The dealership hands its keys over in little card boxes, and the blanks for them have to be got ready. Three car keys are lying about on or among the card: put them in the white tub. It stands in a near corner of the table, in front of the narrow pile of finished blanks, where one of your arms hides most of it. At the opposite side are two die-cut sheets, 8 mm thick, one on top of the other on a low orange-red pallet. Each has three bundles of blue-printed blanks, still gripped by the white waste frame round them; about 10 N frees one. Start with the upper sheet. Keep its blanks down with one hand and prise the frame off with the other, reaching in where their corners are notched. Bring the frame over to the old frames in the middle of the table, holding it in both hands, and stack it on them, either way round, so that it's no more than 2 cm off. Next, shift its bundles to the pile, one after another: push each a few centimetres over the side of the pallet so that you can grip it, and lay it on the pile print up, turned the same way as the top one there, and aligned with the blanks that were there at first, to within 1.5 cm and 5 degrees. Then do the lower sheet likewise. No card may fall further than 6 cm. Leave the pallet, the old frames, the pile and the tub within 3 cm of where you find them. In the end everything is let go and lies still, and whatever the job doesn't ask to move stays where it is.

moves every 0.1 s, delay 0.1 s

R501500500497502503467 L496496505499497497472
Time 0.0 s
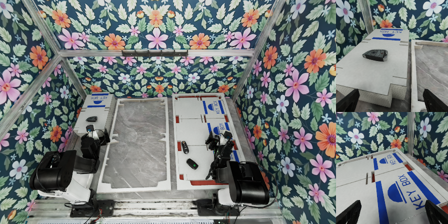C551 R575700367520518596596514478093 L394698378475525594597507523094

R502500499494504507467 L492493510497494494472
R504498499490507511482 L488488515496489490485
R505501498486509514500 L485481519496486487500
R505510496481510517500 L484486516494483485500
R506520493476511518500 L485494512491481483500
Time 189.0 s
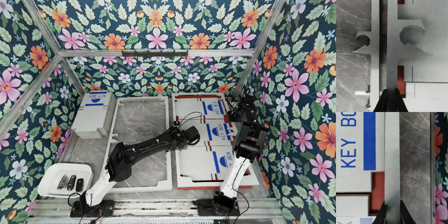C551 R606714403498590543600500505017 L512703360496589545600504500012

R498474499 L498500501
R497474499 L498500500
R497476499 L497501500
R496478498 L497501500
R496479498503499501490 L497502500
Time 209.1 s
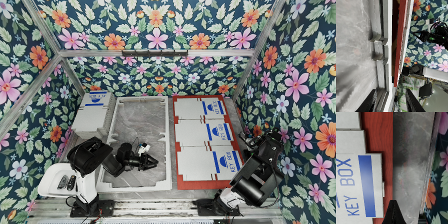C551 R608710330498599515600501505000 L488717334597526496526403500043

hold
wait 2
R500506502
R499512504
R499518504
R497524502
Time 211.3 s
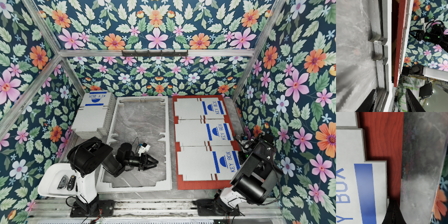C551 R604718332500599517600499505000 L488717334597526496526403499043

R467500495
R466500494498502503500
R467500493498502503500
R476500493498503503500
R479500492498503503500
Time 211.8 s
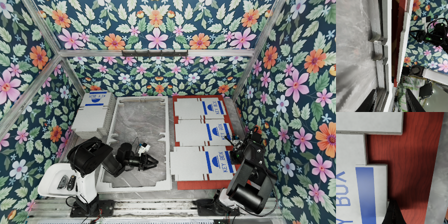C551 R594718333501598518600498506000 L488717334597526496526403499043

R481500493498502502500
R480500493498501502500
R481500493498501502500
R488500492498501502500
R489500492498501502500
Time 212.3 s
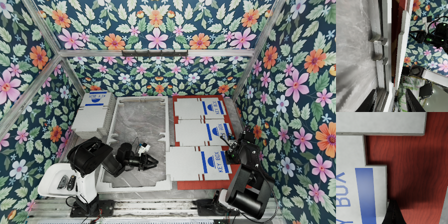C551 R589718333501598518600498505000 L488717334597526496526403499043

R488500492498501502500
R486500493498500502500
R485500493498500502500
R488500493497500502500
R491500493498501502500
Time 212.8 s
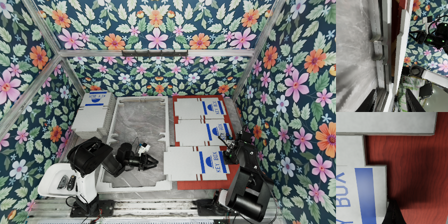C551 R586718333501598518600498505000 L488717334597526496526403499043

R493500493498501502500
R494500492498500502500
R494500493498500502500
R494500493498499502500
R495500493498499502500
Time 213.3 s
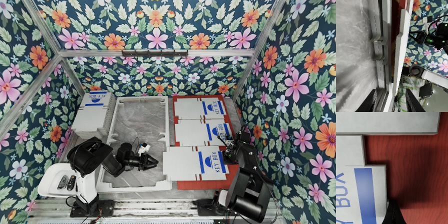C551 R585718332501598518600498503000 L488717334597526496526403499043

R496500495
R497500496
R498500499
hold
hold
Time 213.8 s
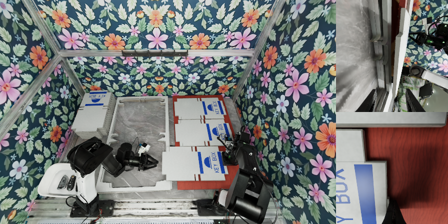C551 R584718331500599516600500504000 L488717334597526496526403499043

hold
R507494501 L504502500
R514489501 L507503500
R524483501 L514504499500501500500
R534478505 L519506499
R541477509502499497500 L524509498
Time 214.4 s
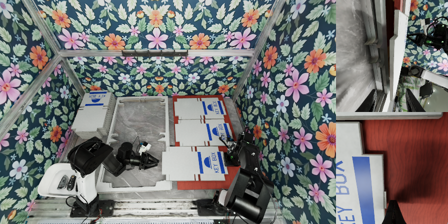C551 R586716329496599514600503503000 L490715334597524495524403497043

R542479509502498497500 L526510498497499502500
R538482514502498497500 L524510500497498502500
R534484518502497497500 L522510501497497502500
R526486528503497497500 L513511501497497502500
R522488535504498497500 L506511501496497502500
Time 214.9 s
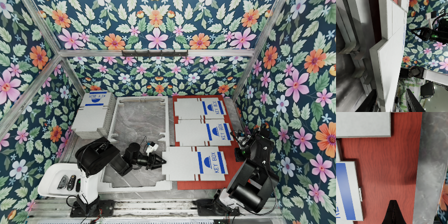C551 R598709333496599515600504503000 L500715333597524493524403495043

R518491541504499496500 L502511501496497502500
R516494545505500496500 L502510500497497502500
R514495548505501496500 L502510500497498502460
R515496549506503496500 L501510500497498502460
R517496551507504496500 L500500500498498500478
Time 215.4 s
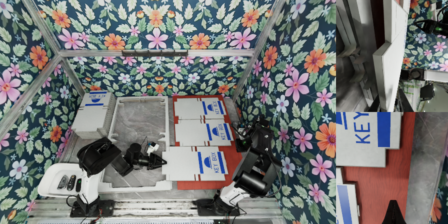C551 R601708348494598517600505508000 L500716334597524494524403496011

R518496553508504496500 L498490499497499498490
R518497553508504496500 L496478499497499495490
R517498554508503496500 L494467499498499493490
R516500553508503496500 L493458498498500491490
R516500550508503496500 L491458498497500491491
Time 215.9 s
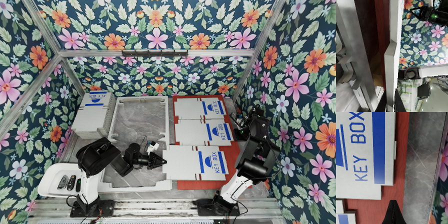C551 R603709364494598521600504507000 L501708334598517495517402496008

R515500538507503496500 L491470498497500494493
R515499532506503496500 L491473498498500494494
R514499528506503496500 L494469498501501493493
R514499528506503496500 L494465499503501491493
R513500525505503496500 L495462499505502490493
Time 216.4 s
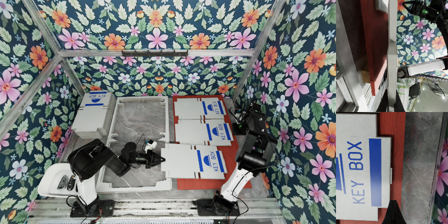C551 R603710372494597523600504507000 L499704334599515496515401504007

R513499521505502496500 L496464499507502490493
R514498518505502496500 L497462499509502490493
R513497516505502496500 L497460499510502489493
R513497515505502496500 L497459499511502489493
R513498515505502496500 L497459499511502489493
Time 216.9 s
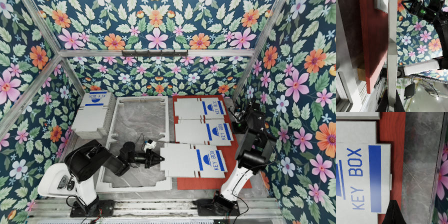C551 R603710375494597524600504507000 L498702334599513496514401509007

R513498515505502496500 L497459498512503488493
R512498513504502496500 L497460497512503489493
R510498508502502497500 L497463497512503489493
R507499503501502497500 L497464496513503489493
R505500500 L497465496513503490493
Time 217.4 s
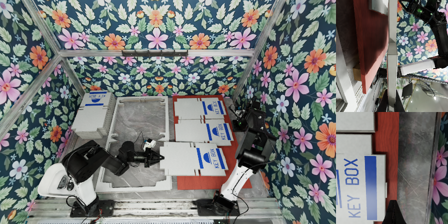C551 R606710379497596529600502506000 L498700334599511497512401510007

R502501498 L498466496513503490493
R501501497 L498466497513503490493
R500501497 L498467497513503490493
R499501497 L498469497512503491493
R499501497 L499476497510502492493
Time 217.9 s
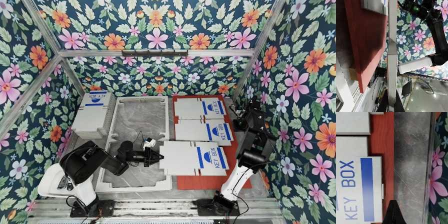C551 R607710379499596528600500505000 L497696334600508496509401507007

R498501497 L500485498507501495493
R498501498 L500494500504500497493
R498501498
L500501502
L500503502
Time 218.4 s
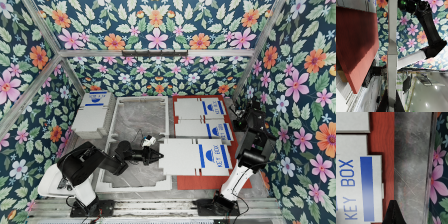C551 R607710379499596528600500505000 L497690333600502493502400498007

L500503502
L500504502
R500498500 L500503503
L500503502
L500503502
L500503502
L500503502
L501503501
L501503501
L501503501
L501503500
L501502500
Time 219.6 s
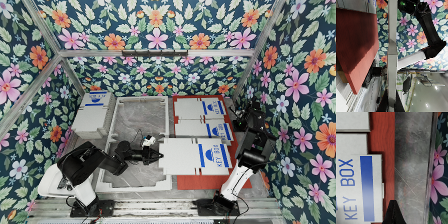C551 R607711378498596528600500505000 L497690334600502494502400499007

hold
hold
hold
hold
hold
hold
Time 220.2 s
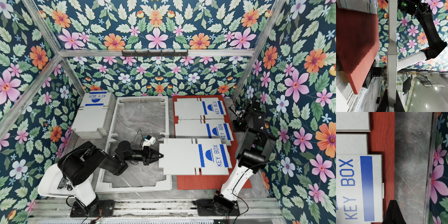C551 R606710378499596528600500505000 L497691334600503494503400499007

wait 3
L491499504500498500493
L483498507500496500493
L472497511500493500493
L465495512501491500493
L460490512503491499493
L459487511504491498493
L458488509504490498493
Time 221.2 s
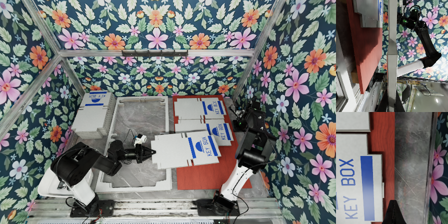C551 R606710378498596528600500505000 L483692342599505510505400503007

L458489508504490498493
L459488508504490498493
L460486509505490498493
L460486508505489499493
L460488508505489499493
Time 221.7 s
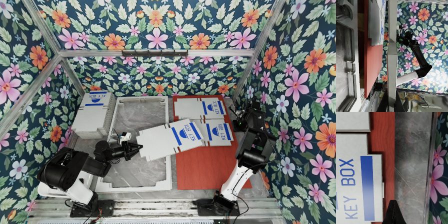C551 R606710378498596528600500505000 L464691349595505531504400503007

L460491507504488499493
L460495508502488500493
L460494508502487500493
L461491509503487500493
L461493509502487500493
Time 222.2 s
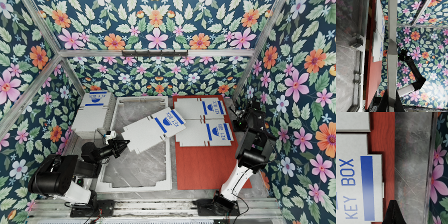C551 R606710378498596528600500505000 L448689355587504549503400502007

L461497509501486500493
L461498509500486500493
L462498509500485500493
L461497510500484500493
L460496512501483500493
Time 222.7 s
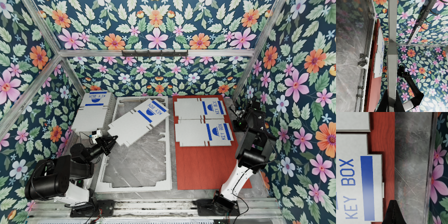C551 R606710378498596528600500505000 L428688362573503568503400502007

L458496513501482500493
L457496515501481500493
L456496517501481500493
L455495519501480500493
L454496520501480500493
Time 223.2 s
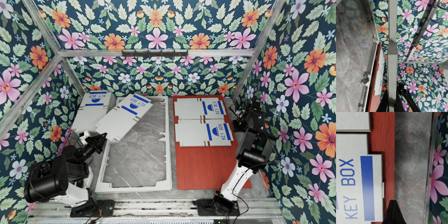C551 R606710378498596528600500505000 L411688366554504584502400503007

L453495520501479500493
L452496520501479500493
L451495520501478500493
L451494520501478501493
L452494519502478501493
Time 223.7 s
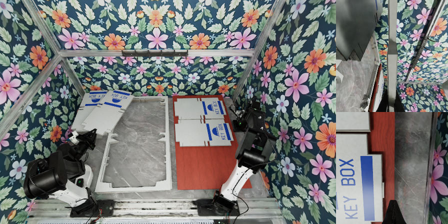C551 R606710378498596528600500505000 L393689373531505595501400505007

L464493514502483501493
L467495513502485501493
L470494512503487502493
L473493512504488502493
L476493512504489503493
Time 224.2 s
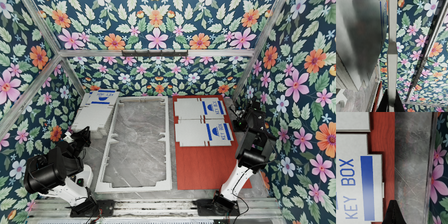C551 R606710378498596528600500505000 L382691376515508599500400508007

L480491510504491503493
L483489510505493504493
L486488509506495504493
L490490508505497504493
L493490508506498504493
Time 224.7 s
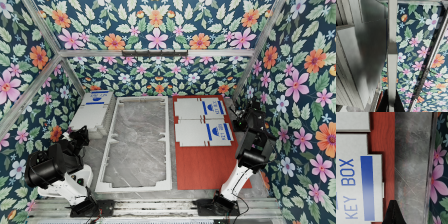C551 R606710378498596528600500505000 L376695379505510599498401510007

L495488508506498504493
L495490508506498504493
L495489506506498504493
L496488505505499504493
L497487503505499504493
